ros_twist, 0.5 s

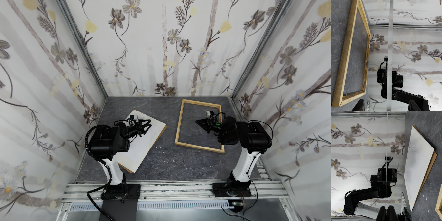R 367 -154 154, 34 94 0, 0 0 -100, 1. L 358 162 152, 50 -87 -1, 2 1 100, 47. Camera -137 74 880, 64 -2 -77, -2 -100 1

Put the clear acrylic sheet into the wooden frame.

right_twist: {linear: {x: 0.000, y: 0.000, z: 0.000}, angular: {x: 0.00, y: 0.00, z: 0.00}}
right_gripper: {position: 0.000}
left_twist: {linear: {x: 0.003, y: -0.021, z: -0.003}, angular: {x: 0.00, y: 0.00, z: 0.00}}
left_gripper: {position: 0.046}
